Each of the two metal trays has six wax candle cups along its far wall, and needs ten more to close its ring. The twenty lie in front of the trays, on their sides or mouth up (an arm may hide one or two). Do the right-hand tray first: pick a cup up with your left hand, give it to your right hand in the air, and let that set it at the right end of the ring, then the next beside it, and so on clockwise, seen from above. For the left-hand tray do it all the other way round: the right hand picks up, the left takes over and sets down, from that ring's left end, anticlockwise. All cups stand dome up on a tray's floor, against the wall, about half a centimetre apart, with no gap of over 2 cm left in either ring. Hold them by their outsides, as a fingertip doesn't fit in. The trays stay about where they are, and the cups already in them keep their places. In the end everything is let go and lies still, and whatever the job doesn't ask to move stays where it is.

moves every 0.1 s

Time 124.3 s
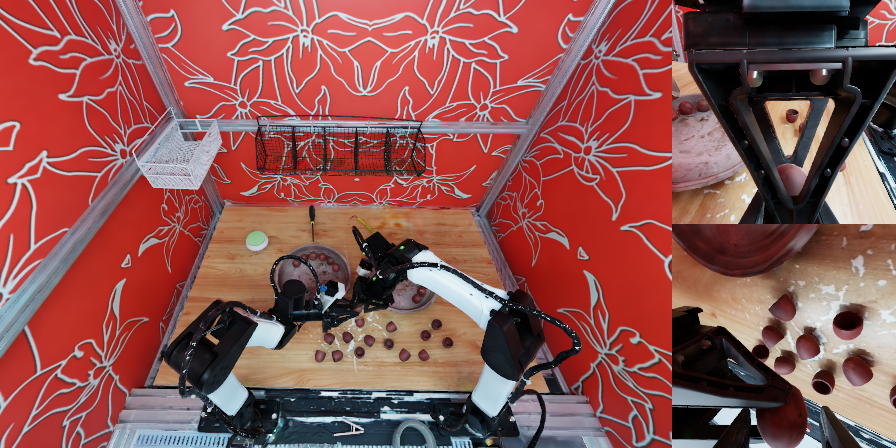C548 R515683334453587482588548504042 L514683334599513510512486402029

R498499502
R498499502
R498499502
R498499502
R498499502
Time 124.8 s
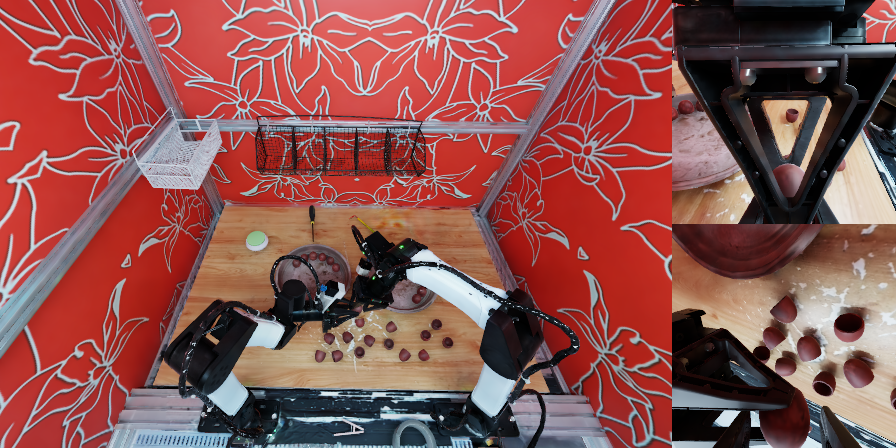C548 R514683334453587482587548505042 L514683334599513510512486402029

hold
hold
hold
R500500500500500500481
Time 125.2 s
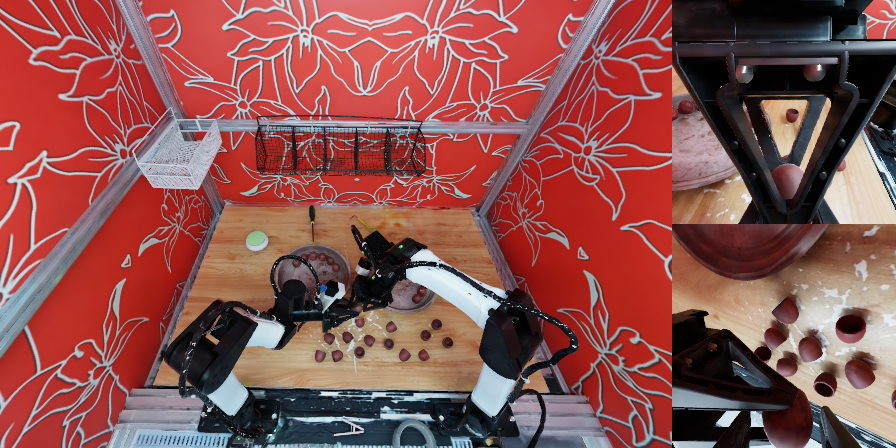C548 R514682334453587483587548505038 L514683334599513511512486402029

R500500500500500500481
R500500500500500500490
R500500500500500500495
R500500500500500500495
R500500500500500500495
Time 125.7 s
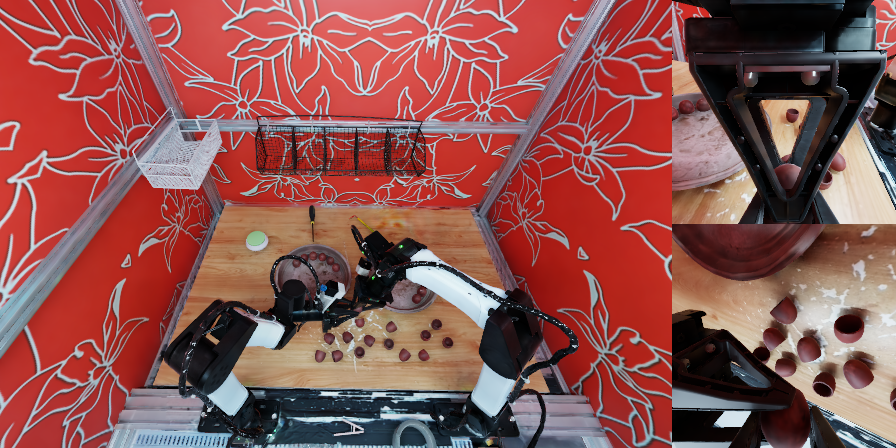C548 R514683334454587483588548505029 L514683334599513511512486402029

R500500500500500500505 L500500500500500500524
L500500500500500500524
L500500500500500500515
hold
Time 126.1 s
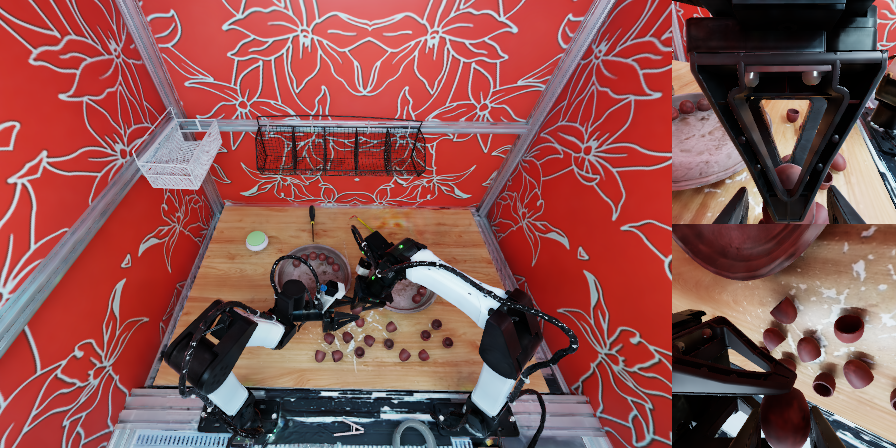C548 R514682334454587483588548505029 L514683334598514511513486402051

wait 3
R500499500 L500500499
R502495501501501501500 L497505499498500501500
R504492502502502501500 L494510498496499502500
R506488503503501502500 L492512497495498503500
R508484503505501502500 L492513496494498503500
R510481504507496501500 L494505497494497504500
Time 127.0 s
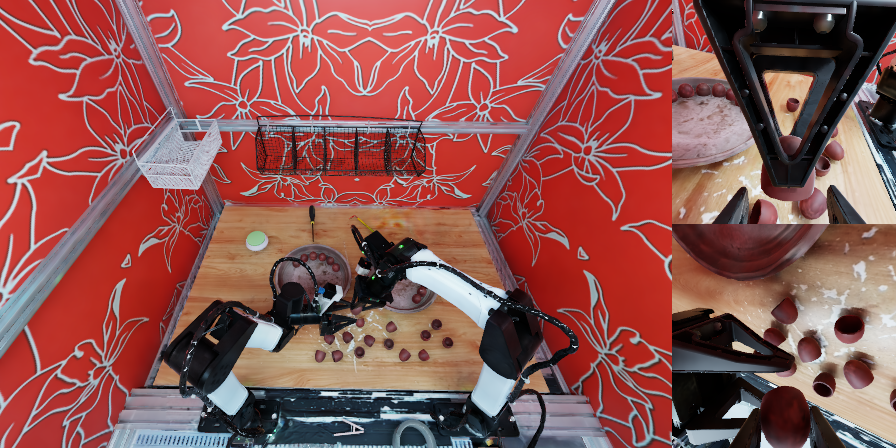C548 R514682335453587483588548505029 L512687333598517512515481403051

R513479505509491500500 L495497499495495505500
R519483508511485498500 L494489497494493509500
R526490509511481496500 L493485495492491512500
R534500510511478494500 L490490492489489515491
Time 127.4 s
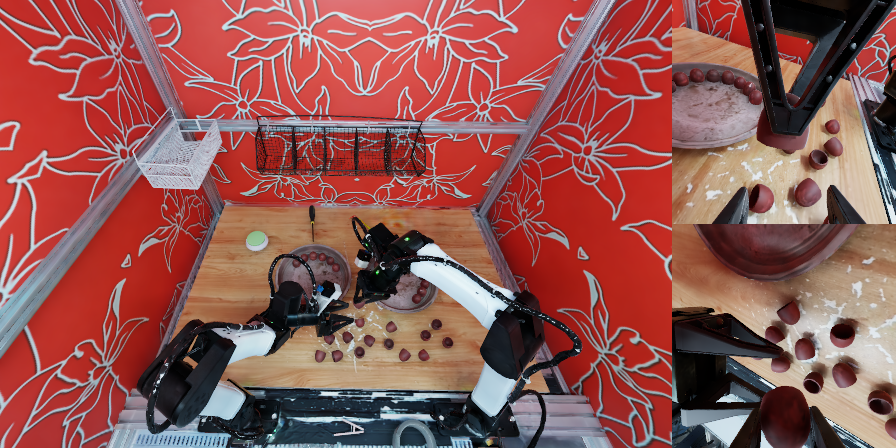C548 R517676337454588486584548524029 L509684332595526518524476406050

R539507511510477492500 L489496490487488517491
R542514512510476491500 L486504487486487519494
R544516513510475491500 L483507486485487519500
R544517513510474491500 L481508485485487519500
